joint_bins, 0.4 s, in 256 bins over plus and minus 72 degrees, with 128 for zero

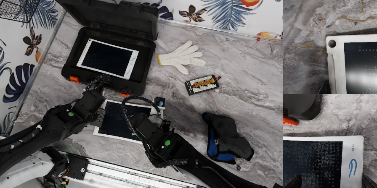R joints 63 97 57 -22 20 55, 229 13 63, 50 24 -83, 10 -97 -22, 80. L joints -26 72 28 -27 -9 -20, 223 229 14, 35 0 -94, -7 -100 -3, 0. Camera 93 9 752, 32 8 -94, 23 -97 0

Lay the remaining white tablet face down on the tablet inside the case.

128 125 127 131 127 136 218 128 128 128 129 128 128 0
